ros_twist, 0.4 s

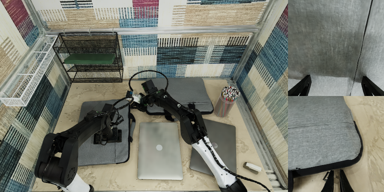R 509 122 26, 17 73 -66, 98 -16 8, 11. L 274 231 46, 7 0 -100, 6 -100 0, 87. Camera -124 40 876, 64 1 -77, -1 -100 -3

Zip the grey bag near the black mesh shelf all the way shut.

right_twist: {linear: {x: -0.092, y: -0.012, z: 0.006}, angular: {x: 0.03, y: 0.01, z: 0.16}}
right_gripper: {position: 0.000}
left_twist: {linear: {x: 0.002, y: -0.001, z: 0.000}, angular: {x: 0.00, y: 0.00, z: 0.00}}
left_gripper: {position: 0.088}
